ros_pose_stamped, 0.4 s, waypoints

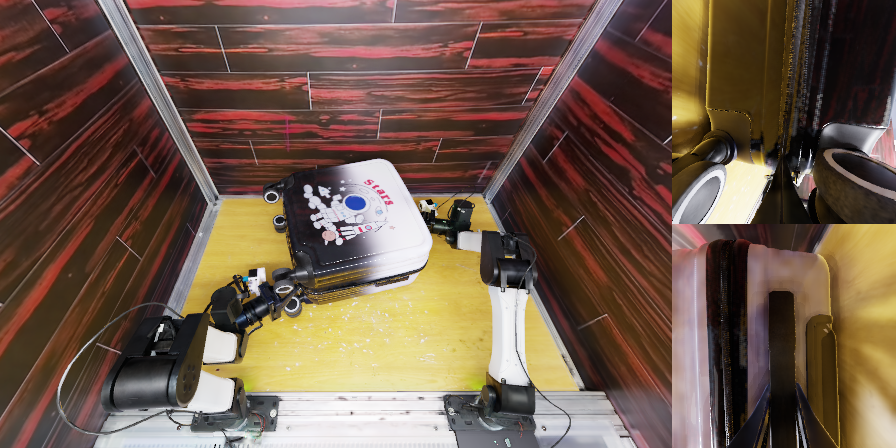R 549 -190 69, 25 97 -7, 0 -7 -100, 23. L 278 179 113, 59 -79 -14, 10 -10 99, 0. Camera -46 58 797, 63 0 -78, 0 -100 -1
right_pose: {position: {x: 0.5491, y: -0.1897, z: 0.0693}, orientation: {x: -0.726, y: 0.087, z: -0.090, w: 0.676}}
right_gripper: {position: 0.0230}
left_pose: {position: {x: 0.2780, y: 0.1793, z: 0.1131}, orientation: {x: 0.713, y: 0.246, z: 0.201, w: 0.625}}
left_gripper: {position: 0.0000}

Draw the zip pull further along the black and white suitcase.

right_pose: {position: {x: 0.5472, y: -0.1893, z: 0.0692}, orientation: {x: -0.726, y: 0.083, z: -0.085, w: 0.678}}
right_gripper: {position: 0.0000}
left_pose: {position: {x: 0.2596, y: 0.1686, z: 0.1027}, orientation: {x: 0.727, y: 0.325, z: 0.223, w: 0.562}}
left_gripper: {position: 0.0005}
